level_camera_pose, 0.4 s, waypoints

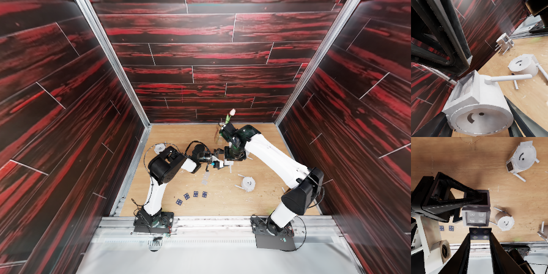R 140 595 327, 1 99 14, 100 0 -3, 32. L 131 660 363, 100 1 -6, -4 73 -68, 72. Camera 795, 0 78 63, 100 1 0
R535649332501599514600500497032 L533665341600501494496573432072

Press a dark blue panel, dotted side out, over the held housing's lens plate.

R533648335500598519600501494025 L533665341600501494495573432031
